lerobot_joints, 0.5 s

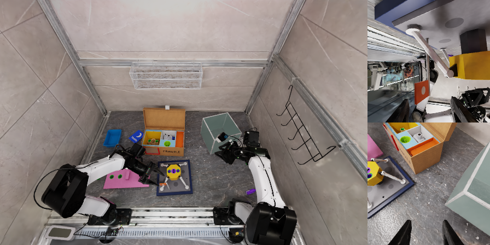R joints -11 64 50 -48 -43 -52, 269 -243 201, 47 60 -65, 79 -62 0, 39. L joints -26 83 40 -37 60 -98, 148 68 123, -31 -82 -48, 93 -38 5, 51. Camera -131 -48 905, 65 -1 -76, 0 -100 1
{"right_j1.pos": -10.8, "right_j2.pos": 64.3, "right_j3.pos": 50.4, "right_j4.pos": -48.0, "right_j5.pos": -42.8, "right_j6.pos": -52.0, "right_grip.pos": 41, "left_j1.pos": -25.6, "left_j2.pos": 82.7, "left_j3.pos": 40.3, "left_j4.pos": -37.3, "left_j5.pos": 60.0, "left_j6.pos": -98.1, "left_grip.pos": 54}

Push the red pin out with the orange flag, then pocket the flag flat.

{"right_j1.pos": -10.8, "right_j2.pos": 64.3, "right_j3.pos": 50.4, "right_j4.pos": -48.0, "right_j5.pos": -42.8, "right_j6.pos": -52.0, "right_grip.pos": 42, "left_j1.pos": -27.4, "left_j2.pos": 84.8, "left_j3.pos": 35.7, "left_j4.pos": -26.1, "left_j5.pos": 63.8, "left_j6.pos": -103.8, "left_grip.pos": 43}
